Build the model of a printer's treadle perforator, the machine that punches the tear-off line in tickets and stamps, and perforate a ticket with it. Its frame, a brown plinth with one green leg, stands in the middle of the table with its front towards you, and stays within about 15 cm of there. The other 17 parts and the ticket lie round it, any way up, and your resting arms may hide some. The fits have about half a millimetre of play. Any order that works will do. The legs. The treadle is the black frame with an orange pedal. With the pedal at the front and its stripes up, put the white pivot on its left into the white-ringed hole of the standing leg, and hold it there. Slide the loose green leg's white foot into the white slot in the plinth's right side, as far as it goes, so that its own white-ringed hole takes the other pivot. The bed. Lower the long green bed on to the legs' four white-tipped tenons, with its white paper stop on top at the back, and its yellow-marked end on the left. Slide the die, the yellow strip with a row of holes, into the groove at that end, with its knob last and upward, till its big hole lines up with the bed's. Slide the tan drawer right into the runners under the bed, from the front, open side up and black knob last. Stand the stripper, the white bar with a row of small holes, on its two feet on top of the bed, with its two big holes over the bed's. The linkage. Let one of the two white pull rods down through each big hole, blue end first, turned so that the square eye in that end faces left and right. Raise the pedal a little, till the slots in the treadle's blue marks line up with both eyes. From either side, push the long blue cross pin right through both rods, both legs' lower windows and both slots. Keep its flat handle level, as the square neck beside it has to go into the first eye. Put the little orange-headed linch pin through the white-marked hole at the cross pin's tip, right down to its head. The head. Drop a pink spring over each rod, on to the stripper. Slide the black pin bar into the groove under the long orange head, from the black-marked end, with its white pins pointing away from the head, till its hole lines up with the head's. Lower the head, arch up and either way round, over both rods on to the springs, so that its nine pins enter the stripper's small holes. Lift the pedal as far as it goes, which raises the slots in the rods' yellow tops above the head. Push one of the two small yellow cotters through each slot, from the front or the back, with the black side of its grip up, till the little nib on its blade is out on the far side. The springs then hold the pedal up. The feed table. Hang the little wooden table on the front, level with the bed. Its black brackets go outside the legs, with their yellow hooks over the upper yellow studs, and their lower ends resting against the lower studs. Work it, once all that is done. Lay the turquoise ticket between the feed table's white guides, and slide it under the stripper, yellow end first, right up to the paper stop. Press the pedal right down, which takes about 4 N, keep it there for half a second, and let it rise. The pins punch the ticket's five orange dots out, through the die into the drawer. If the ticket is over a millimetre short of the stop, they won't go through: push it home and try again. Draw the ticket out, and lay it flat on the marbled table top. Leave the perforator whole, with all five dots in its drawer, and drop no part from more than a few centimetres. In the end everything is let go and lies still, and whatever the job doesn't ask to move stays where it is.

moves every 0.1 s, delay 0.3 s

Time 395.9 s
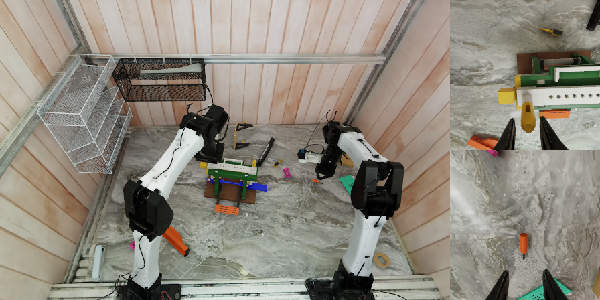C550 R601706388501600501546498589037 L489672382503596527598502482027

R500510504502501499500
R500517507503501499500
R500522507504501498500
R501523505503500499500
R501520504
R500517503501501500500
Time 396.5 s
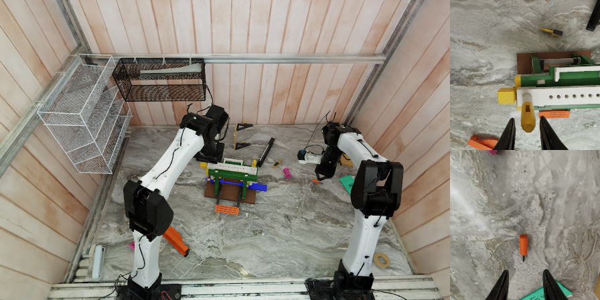C550 R601708388502600502546498589037 L489672382503596527598502482027

R500513502
R499512499
R499512497499501500500
R499512495
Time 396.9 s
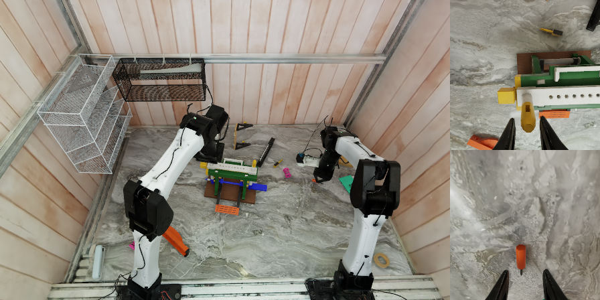C550 R601713389502600503546497589037 L489672382503596527598502482027

R499512495498501500500
R499512494
R499509496
R500507497
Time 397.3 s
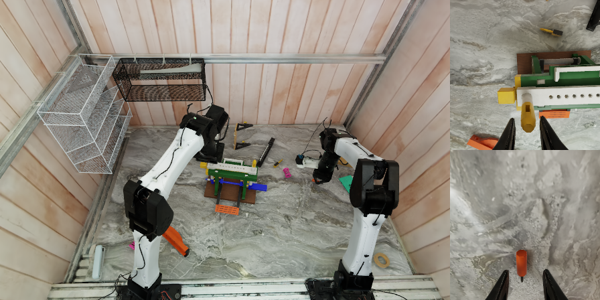C550 R601715389502600502546497589037 L489672382503596527598502482027

R500505498
R500505498
R499505498
R499505498
